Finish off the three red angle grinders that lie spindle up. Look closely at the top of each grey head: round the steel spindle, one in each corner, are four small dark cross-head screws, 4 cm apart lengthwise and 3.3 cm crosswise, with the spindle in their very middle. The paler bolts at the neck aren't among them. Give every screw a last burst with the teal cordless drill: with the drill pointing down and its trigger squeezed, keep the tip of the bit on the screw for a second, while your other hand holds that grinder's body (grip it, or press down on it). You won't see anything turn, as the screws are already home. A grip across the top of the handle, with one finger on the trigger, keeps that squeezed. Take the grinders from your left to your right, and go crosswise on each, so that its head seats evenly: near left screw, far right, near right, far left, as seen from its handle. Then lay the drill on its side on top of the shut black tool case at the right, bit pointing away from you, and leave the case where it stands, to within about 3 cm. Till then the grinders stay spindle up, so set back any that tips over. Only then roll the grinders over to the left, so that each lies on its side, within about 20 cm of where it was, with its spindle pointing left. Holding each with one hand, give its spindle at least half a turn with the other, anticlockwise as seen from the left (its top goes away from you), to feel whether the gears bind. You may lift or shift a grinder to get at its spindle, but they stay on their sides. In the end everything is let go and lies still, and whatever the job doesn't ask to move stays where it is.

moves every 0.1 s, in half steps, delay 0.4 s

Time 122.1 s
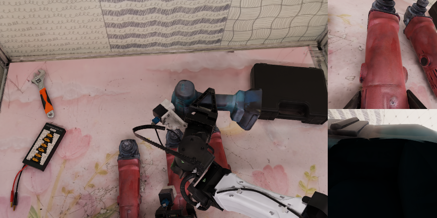C562 R527661344536498593495400500061 L509717295512550586595470504056

R496510502
R496506502496498498490
R496502502
R496502502
R496502502
R496502502
R496502502
R496502502
R496500502
R496502502
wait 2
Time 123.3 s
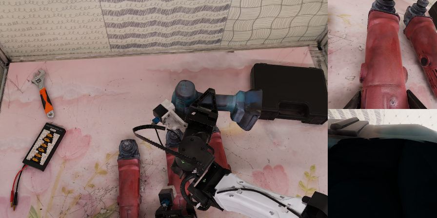C562 R527662344536499593496400500061 L509717295512550586595469505056

R496500500
R496500500
R496500500
hold
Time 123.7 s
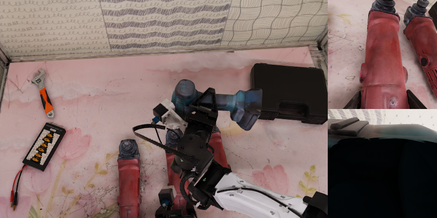C562 R527662344536499593496400501061 L509717295512550586595469505056

hold
R502496504502502498490
R507490510502504500490
R507488510
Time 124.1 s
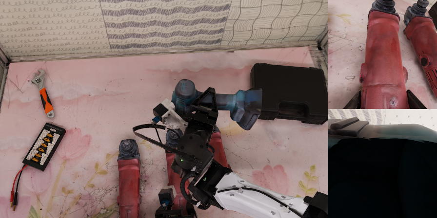C562 R527662345536499593496400501061 L509717295512550586595469505056

R510486507504504502490
R512484505506506504490
R514482503506506506490
R516476499506506506490
R516472497508506508490
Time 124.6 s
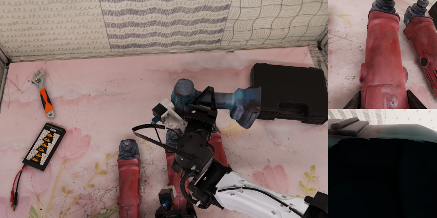C562 R526661345534500594495400502061 L509717295512550586595469505056

R524458495509506511490
R532444494511508513490
R536434492513508515490
R540428492517510519490
R540430492519512523490
R538434492519512523490
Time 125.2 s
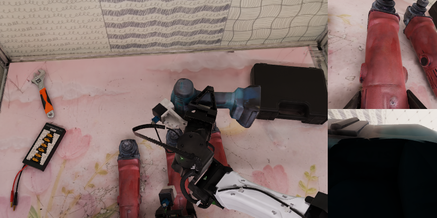C562 R526661345534500594494400502061 L509717295512550586595470504056

R528444491519510523490
R520448491519508523490
R511452491517508521490
R503456488517506521490
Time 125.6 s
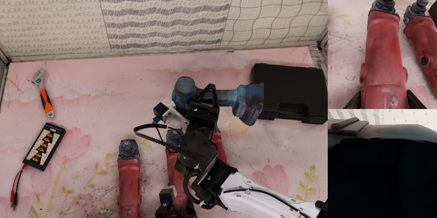C562 R527658345533500595493400502061 L509717295512550586595470504056

R499460490517506521490
R500466496515506521490
R508472500515508521490
R510478503513510519490
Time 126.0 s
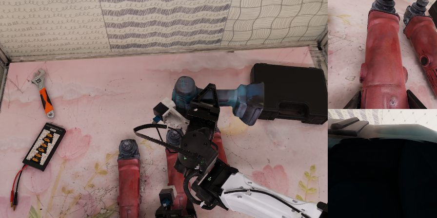C562 R526657344532500595493400502061 L509717295512550586595470504056

R512482503513510517490
R516488503511510517490
R516488505511510517490
R520492505511512515490
R524496505511512515490
R526498505509512514490
R528500505509512514490
R526502505509512513490
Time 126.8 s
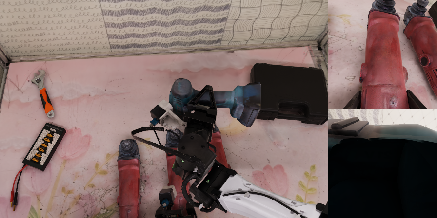C562 R525657343531500595492400502061 L509717295512550586595470504056

R524502505509512514490
R524500505509512514490
R524500505511512515490
R524500505511512515490
R524500505511512515490
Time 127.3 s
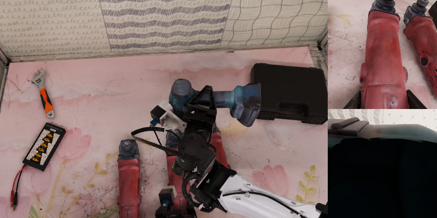C562 R525657343531500595491400503061 L509717295512550586595470504056

R520498503509510514490
R518494503509510513490
R516490501509508513490
R510490501507506510490
R504490498506502506490
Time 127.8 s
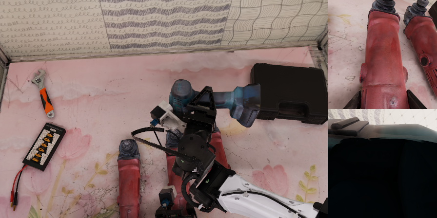C562 R525658343531500595492400502061 L509717295512550586595470504056

R500490498504500504490
R498494500
R496498500
R496498500
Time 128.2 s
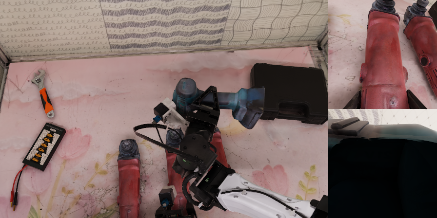C562 R528658344536499593496400500061 L509717295512550586595470504056

R496500500
R496500500
hold
hold
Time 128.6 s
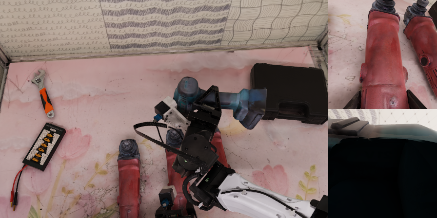C562 R528658344537498593498400498061 L509717295512550586595470504056

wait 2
R502486498502498502490
R506474494504498504490
R511462491506498506490
R513452485508498508490
R515446479507498510490
R517440473509498511490
R516442467509496511490
R512450465508496508490
